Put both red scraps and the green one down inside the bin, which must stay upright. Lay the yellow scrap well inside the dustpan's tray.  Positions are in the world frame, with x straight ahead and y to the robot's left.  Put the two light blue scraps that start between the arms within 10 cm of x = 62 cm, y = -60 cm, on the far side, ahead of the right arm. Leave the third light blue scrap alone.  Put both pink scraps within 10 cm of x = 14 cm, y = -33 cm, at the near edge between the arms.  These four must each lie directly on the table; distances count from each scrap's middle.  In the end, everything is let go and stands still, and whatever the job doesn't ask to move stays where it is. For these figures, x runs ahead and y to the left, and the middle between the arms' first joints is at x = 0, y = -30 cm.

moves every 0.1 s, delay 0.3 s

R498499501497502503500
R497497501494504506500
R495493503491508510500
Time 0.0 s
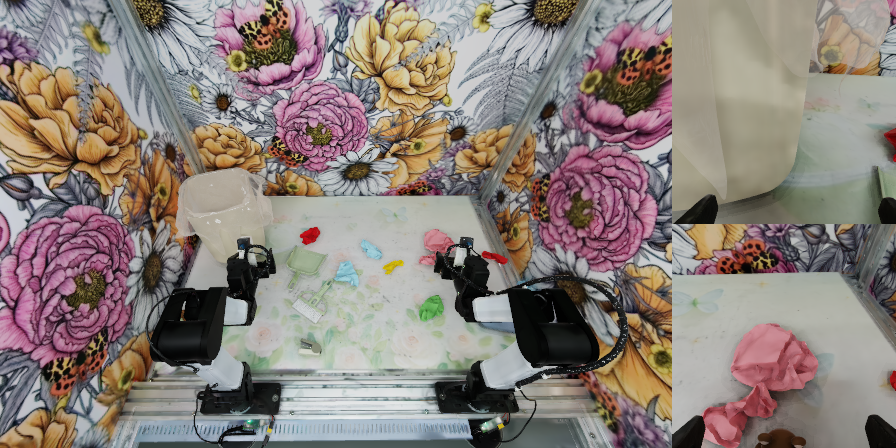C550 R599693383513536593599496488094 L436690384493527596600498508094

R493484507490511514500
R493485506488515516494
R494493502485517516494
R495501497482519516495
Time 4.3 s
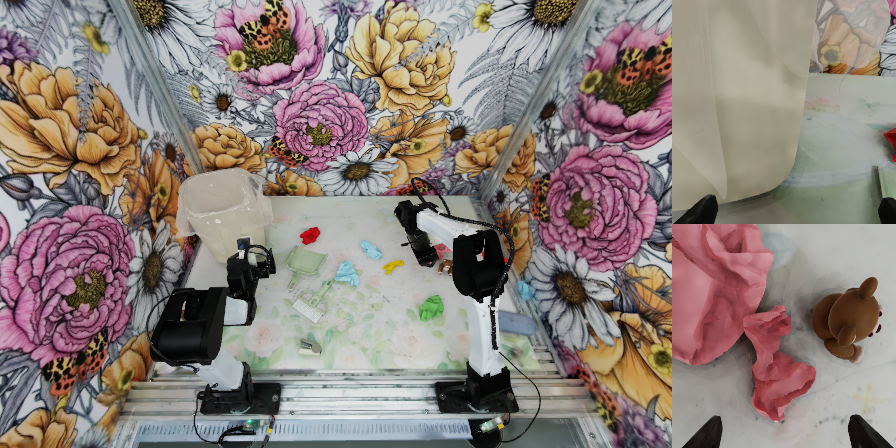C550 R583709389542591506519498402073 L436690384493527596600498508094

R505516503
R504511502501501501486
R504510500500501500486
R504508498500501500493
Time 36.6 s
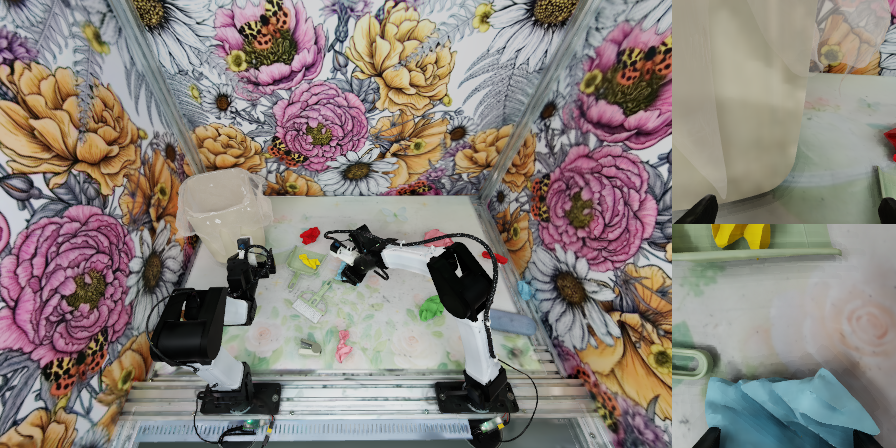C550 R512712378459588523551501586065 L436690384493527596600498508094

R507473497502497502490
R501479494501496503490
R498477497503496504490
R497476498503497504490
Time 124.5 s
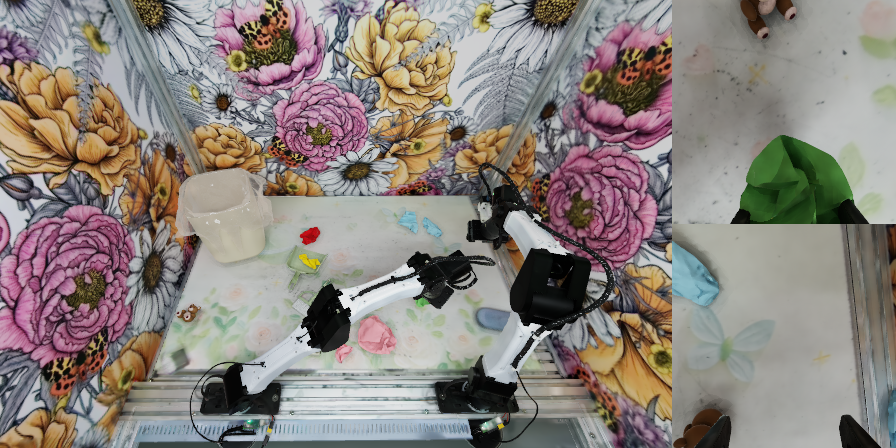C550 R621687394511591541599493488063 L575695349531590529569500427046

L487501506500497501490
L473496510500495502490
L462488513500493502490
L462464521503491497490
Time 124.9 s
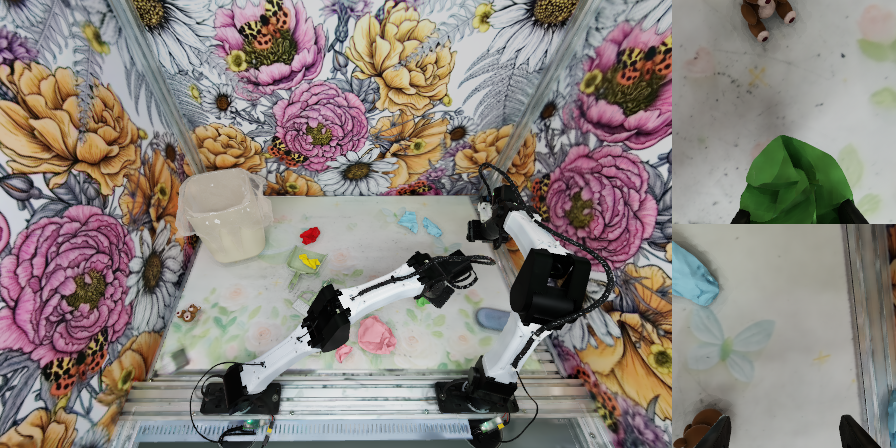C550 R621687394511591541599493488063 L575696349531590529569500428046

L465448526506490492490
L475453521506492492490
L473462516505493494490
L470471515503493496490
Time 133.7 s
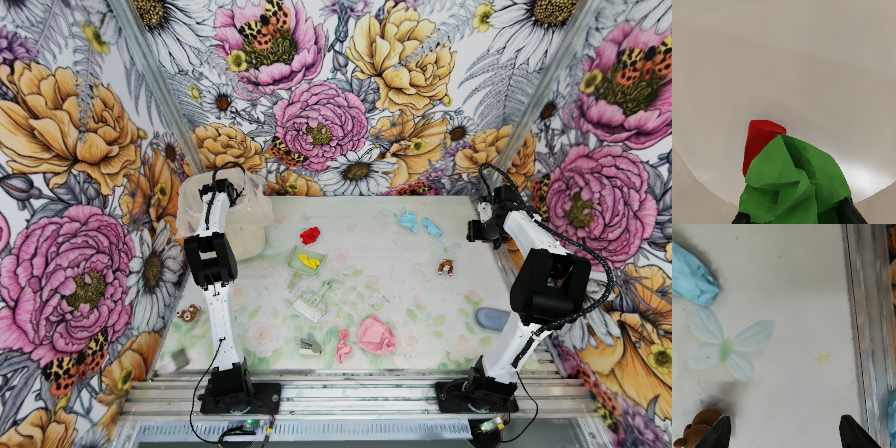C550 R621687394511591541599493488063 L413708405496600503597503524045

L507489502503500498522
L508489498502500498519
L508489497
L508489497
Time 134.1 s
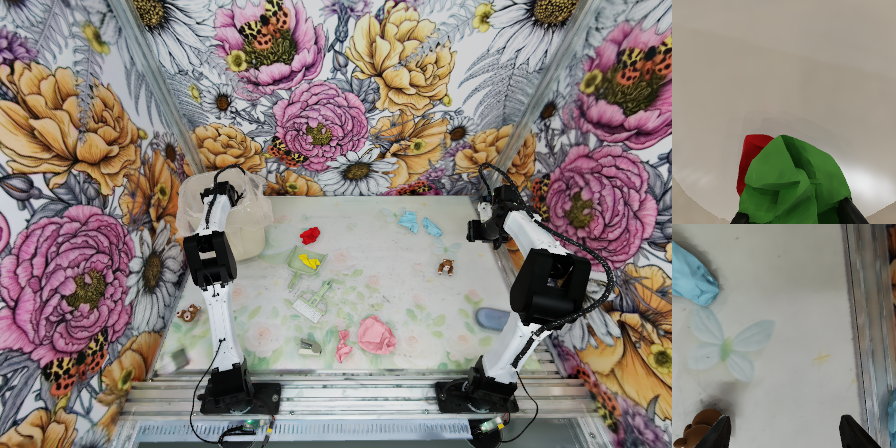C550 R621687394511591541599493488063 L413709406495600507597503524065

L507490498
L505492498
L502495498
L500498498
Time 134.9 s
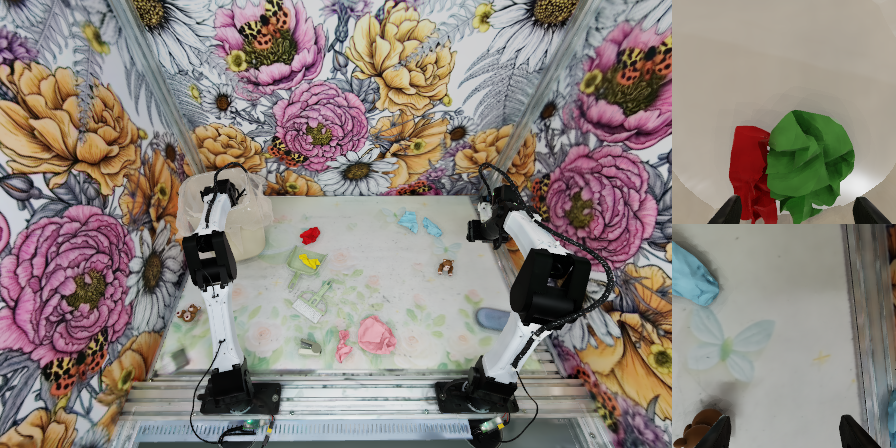C550 R621687394511591541599493488063 L415706405497600508597501523065

L499501498
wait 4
L499492497497500500500
L499485494495500499500
L496476496497500499500
L495481496497500500500
L491485497499500500500
L487482502503500501500
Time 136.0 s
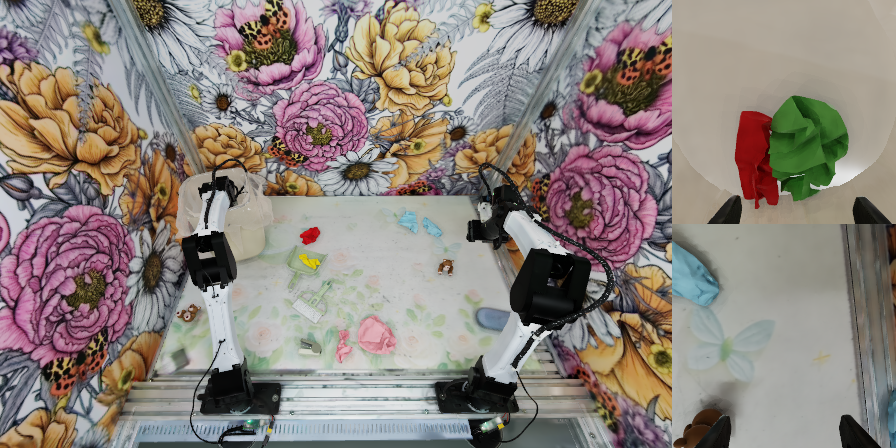C550 R621687394511591541599493488063 L415697406497599510597501523065

L485470509511500503500
L485458515517500505500
L489442516523501506500
L491424519529501508500
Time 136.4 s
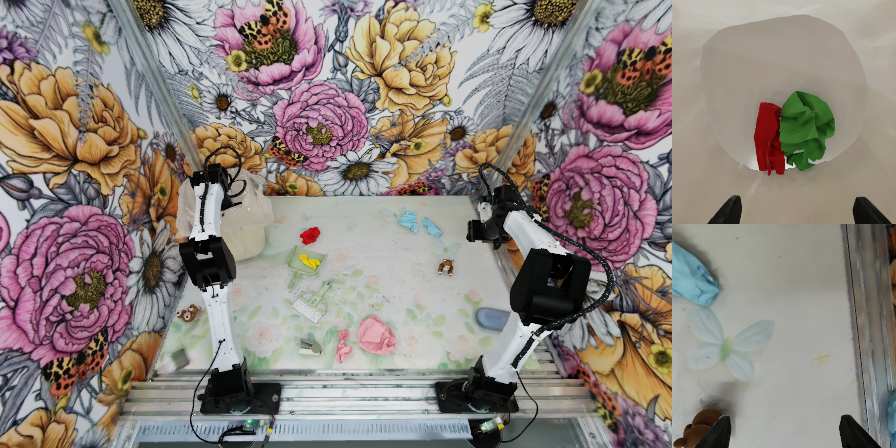C550 R621687394511591541599493488063 L413687406496599515597501525065

L493417516530501509500
L494417515530501509500
L497423512528501508500
L500428509525501507500
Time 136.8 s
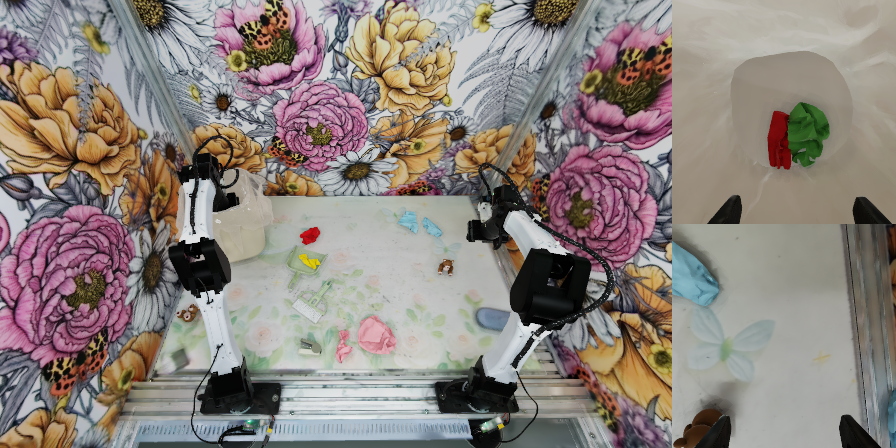C550 R621687394511591541599493488063 L412668407491593535597500525065

L517437510522505507500
L533443512519509507500
L545461515514513506506
L548477516509515506506
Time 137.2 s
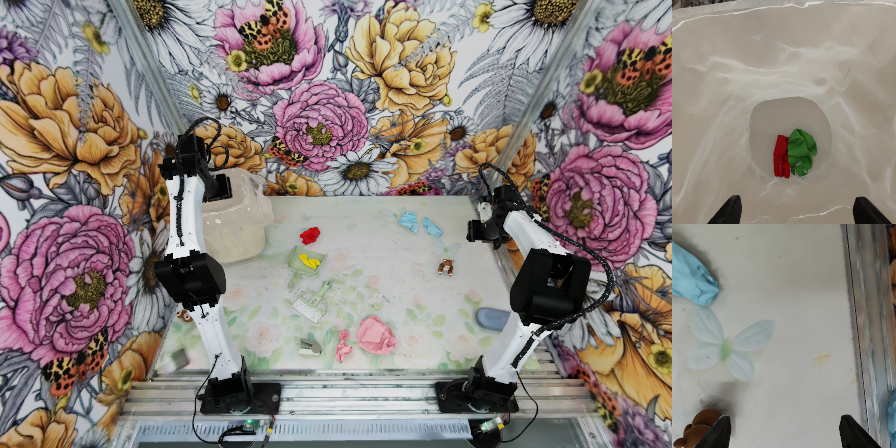C550 R621687394511591541599493488063 L412646406486582555597500525065

L544487516506514506500
L528490515506510505500
L528493514505510505500
L531496514505511505500
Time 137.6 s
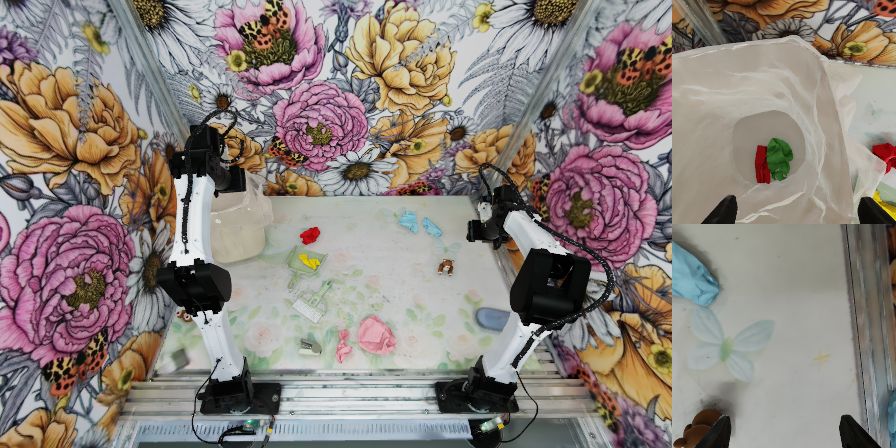C550 R621687394511591541599493488063 L428639406492579561599502510071

L538498514504513505500
L533499514504511504500
L532503514503511504508
L531510515502512504508
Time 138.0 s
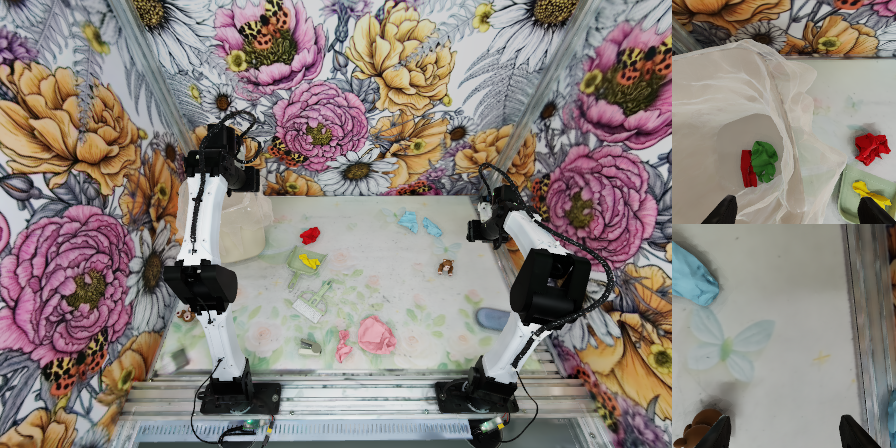C550 R621687394511591541599493488063 L439639407497579561600504499071

L537515516501514504500
L531515517501511503500
L530520518501511503500
L528530520500512503500
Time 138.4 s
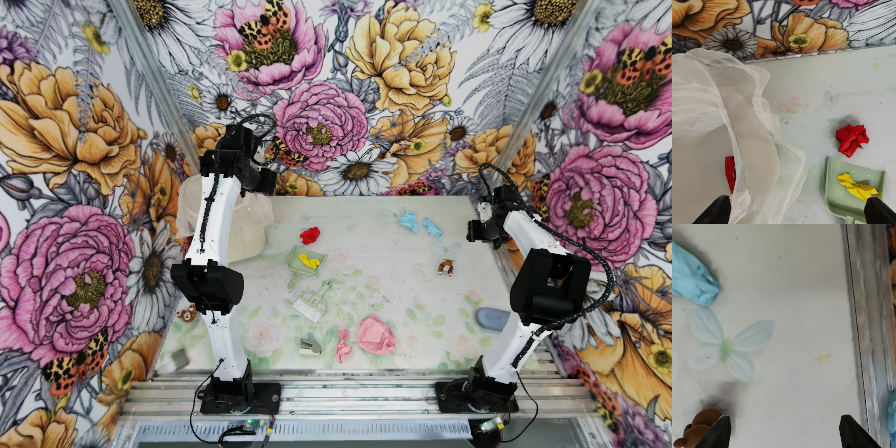C550 R621687394511591541599493488063 L449641407502580560599507487078

L531539521498513503500
L528529520500512502500
L526529522501511502506
L524538522499511502506
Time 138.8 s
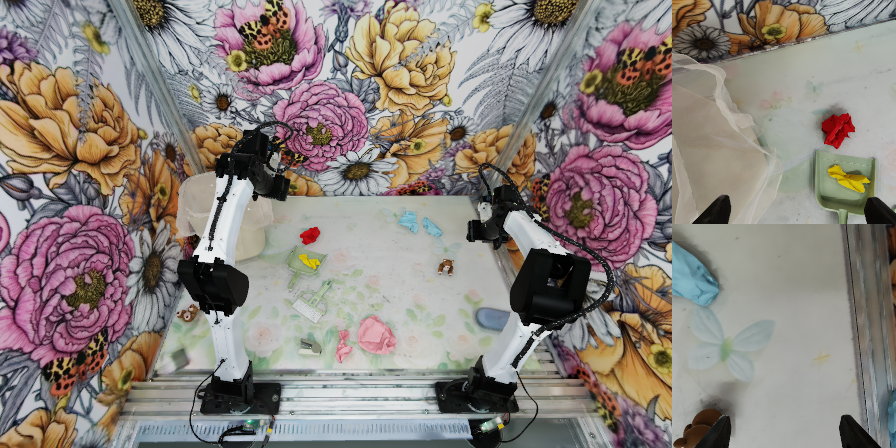C550 R621687394511591541599493488063 L457648406506583555597508477078

L524550521496512502500
L522543521497511501500
L520545520497510501500
L518545520498510501500
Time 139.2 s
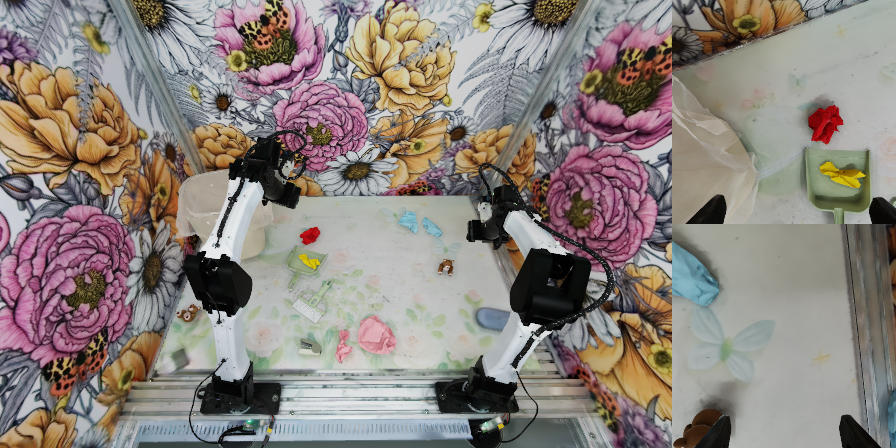C550 R621687394511591541599493488063 L464655407510585551594509467084

L519551518496511501500
L517545518497510501500
L516548518497509501500
L514551516496509500500
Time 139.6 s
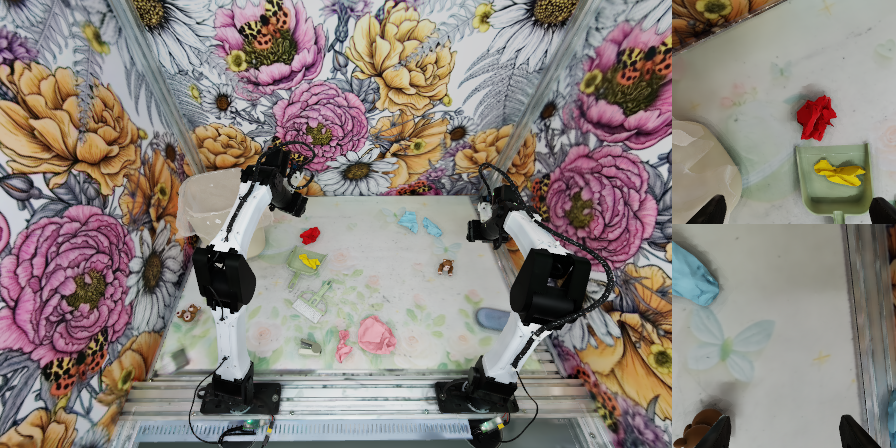C550 R621687394511591541599493488063 L467666408513589545591508459084

L514554515495510500500
L513549515496509500500
L511546513496508500505
L510540512497507500505
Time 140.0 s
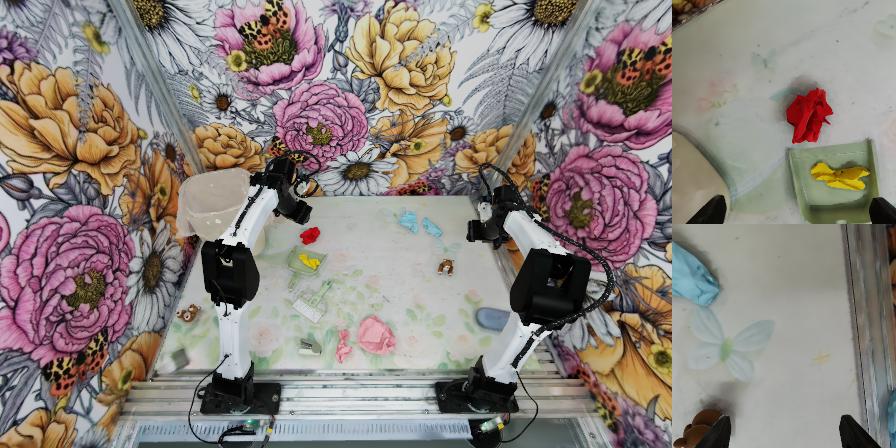C550 R621687394511591541599493488063 L470677409514591538588506453084

L509537512498507500500
L508537511498506500500
L508535510497505500500
L507533510498505499500
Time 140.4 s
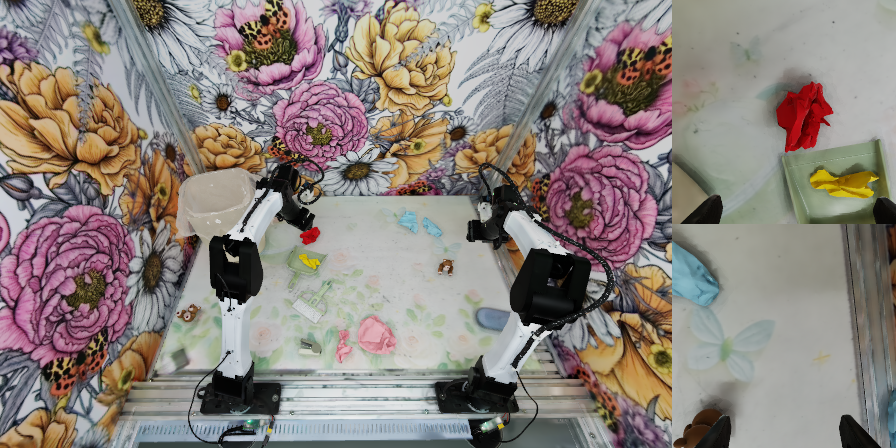C550 R621687394511591541599493488063 L471686409516593533585504448088

L507530510498504499500
L507527510499504499500
L506527510499504499500
L506528509498504499500
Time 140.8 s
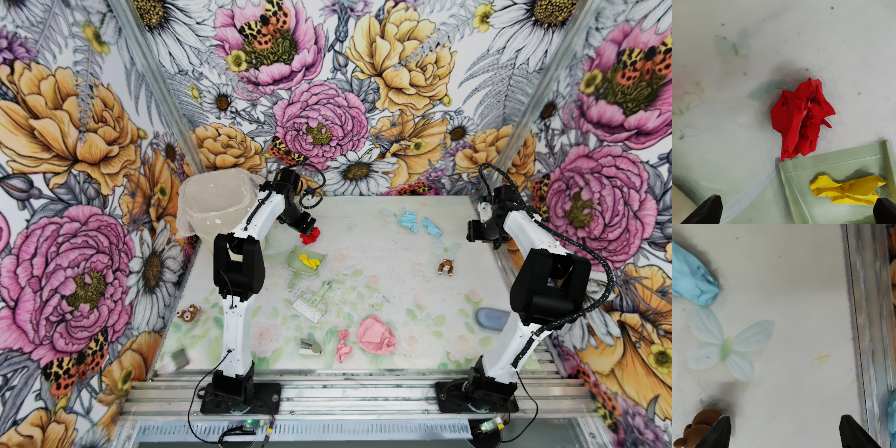C550 R621687394511591541599493488063 L471691409516594530584503446088

L506527509498503500500
L505524509499503500500
L505520509
L505516509
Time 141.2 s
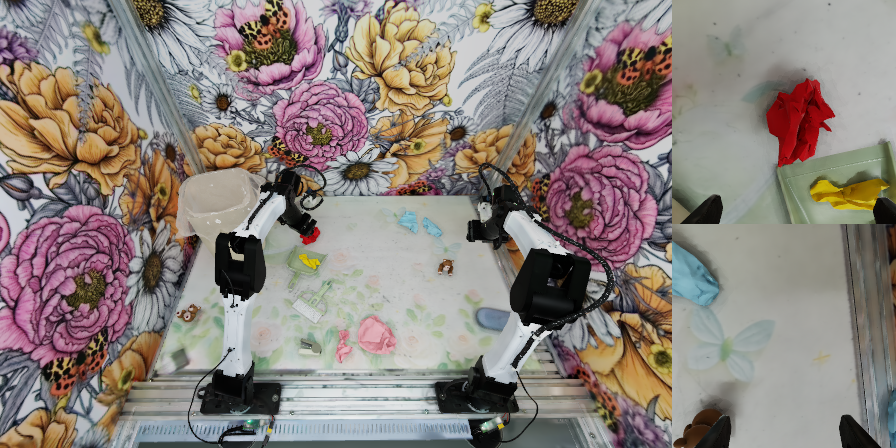C550 R621687394511591541599493488063 L472694409517595528583502445088

L505516509
L505516509
L504515508
L504510506
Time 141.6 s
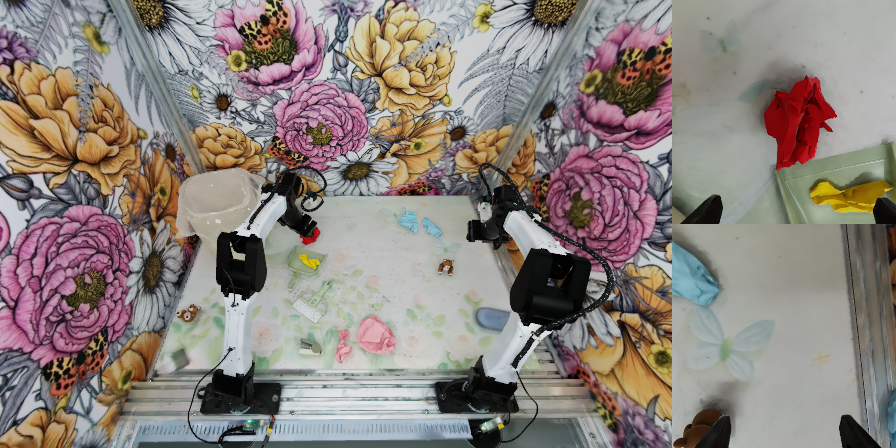C550 R621687394511591541599493488063 L472695410517595528583502444088

L503501504
L503495503
L502495502
L501495501
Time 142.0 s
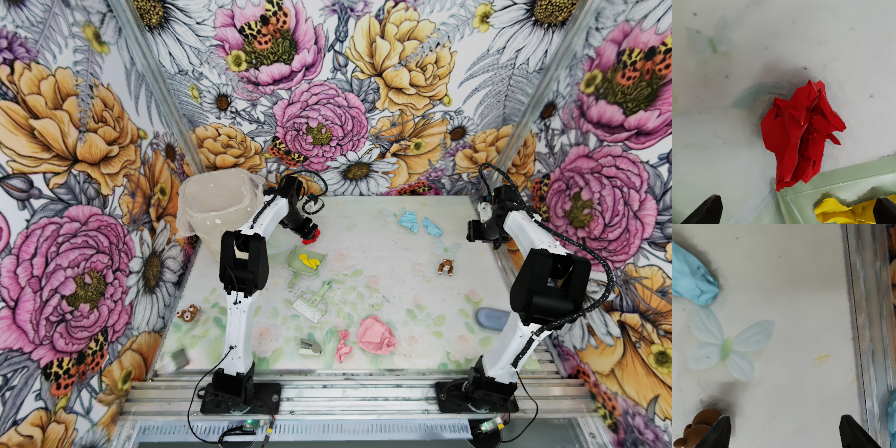C550 R621687394511591541599493488063 L472700411517595526582501443088

L500495501
L500495501
L500496501
L499498500
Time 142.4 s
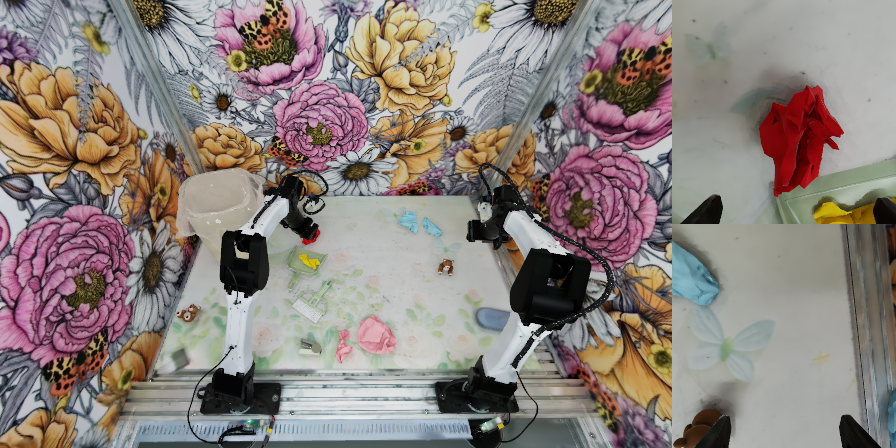C550 R621687394511591541599493488063 L473700411517595527582501442088

hold
hold
hold
hold
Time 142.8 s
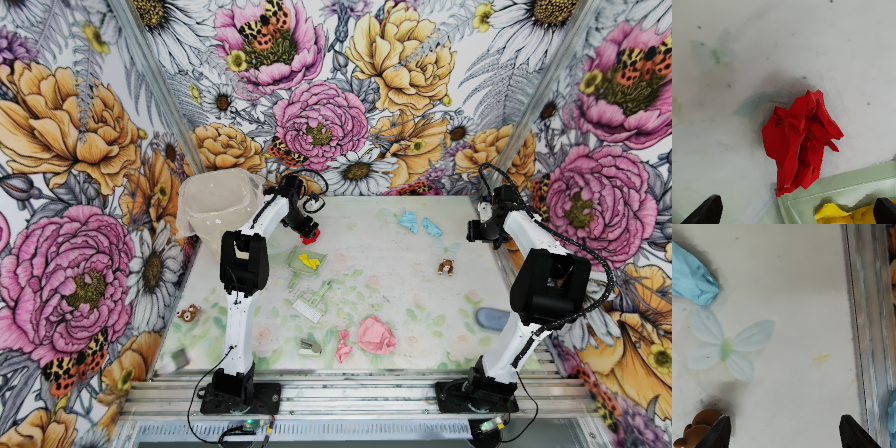C550 R621687394511591541599493488063 L473699412518595528582502443088

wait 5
L502514503499504500500
L505528507499508500500
L505528507499508500500
L506537510499508500500
L507539512500507500500
L507534514501505499500
L507529513502503499500
